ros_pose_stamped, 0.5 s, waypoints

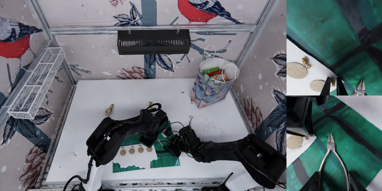R 248 -68 18, 42 58 -70, 81 -59 0, 50. L 254 32 19, -1 0 -100, 82 -57 -1, 12. Camera -123 64 886, 64 0 -77, -2 -100 -1
right_pose: {position: {x: 0.2478, y: -0.0683, z: 0.0177}, orientation: {x: -0.821, y: -0.419, z: -0.347, w: 0.176}}
right_gripper: {position: 0.0498}
left_pose: {position: {x: 0.2545, y: 0.0325, z: 0.0190}, orientation: {x: -0.887, y: -0.461, z: 0.002, w: 0.003}}
left_gripper: {position: 0.0116}

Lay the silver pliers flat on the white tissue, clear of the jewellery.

right_pose: {position: {x: 0.2479, y: -0.0673, z: 0.0208}, orientation: {x: -0.822, y: -0.419, z: -0.344, w: 0.177}}
right_gripper: {position: 0.0409}
left_pose: {position: {x: 0.2544, y: 0.0328, z: 0.0335}, orientation: {x: -0.887, y: -0.461, z: 0.002, w: 0.003}}
left_gripper: {position: 0.0120}
